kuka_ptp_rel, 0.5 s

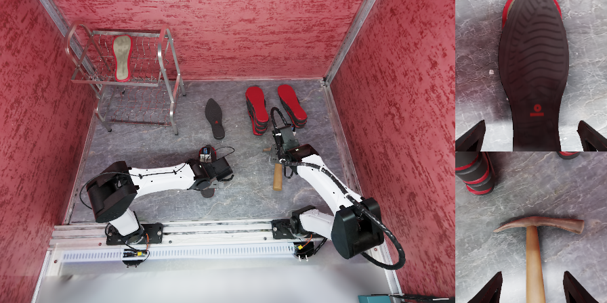R joints 19 67 43 -41 14 28, 267 -263 106, 48 -11 -87, -22 -97 0, 65. L joints -64 97 58 -40 -21 -58, 202 42 48, 40 1 -91, -5 -100 -3, 94. Camera -148 -24 955, 46 -2 -89, -4 -100 1

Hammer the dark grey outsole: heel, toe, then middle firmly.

R: PTP_REL {A1 -3.85, A2 9.85, A3 -2.22, A4 12.70, A5 -2.21, A6 -4.03}
R: GRIP(64.5)
L: PTP_REL {A1 23.29, A2 -7.69, A3 -0.01, A4 -7.68, A5 27.04, A6 17.14}
L: GRIP(95.0)
